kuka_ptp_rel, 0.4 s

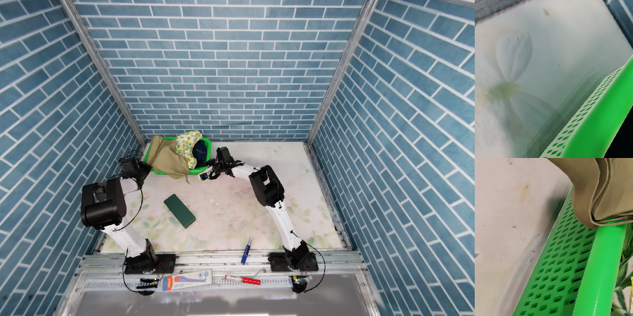R joints 34 138 101 0 -40 -87, 444 128 74, 14 87 -47, 56 32 77, 55. L joints 19 104 52 20 4 -44, 463 444 92, 82 19 -54, 54 -58 61, 19. Camera -142 -50 879, 65 -2 -76, -2 -100 1

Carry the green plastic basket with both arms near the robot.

R: PTP_REL {A1 0.11, A2 0.17, A3 0.56, A4 -0.56, A5 0.12, A6 0.04}
R: GRIP(54.9)
L: PTP_REL {A1 0.00, A2 0.00, A3 -0.05, A4 0.00, A5 -0.04, A6 -0.11}
L: GRIP(0.0)
